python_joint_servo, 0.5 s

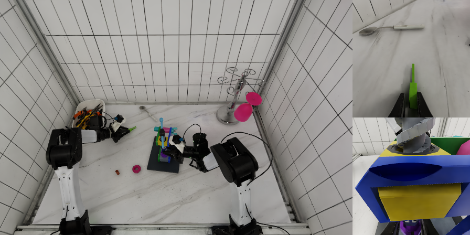R joints 22 117 44 56 -53 -13, 349 -11 94, 22 96 -18, 97 -22 0, 28. L joints 5 133 78 8 47 39, 524 226 15, 51 -70 -50, -81 -59 0, 15. Camera -126 -65 893, 65 0 -76, 0 -100 -1
right.servo_j([0.390, 2.043, 0.767, 0.976, -0.919, -0.230])
right.gripper.move(0.028)
left.servo_j([0.086, 2.330, 1.364, 0.131, 0.828, 0.686])
left.gripper.move(0.015)

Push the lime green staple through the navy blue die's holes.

right.gripper.move(0.000)
left.servo_j([0.086, 2.317, 1.355, 0.134, 0.831, 0.690])
left.gripper.move(0.000)
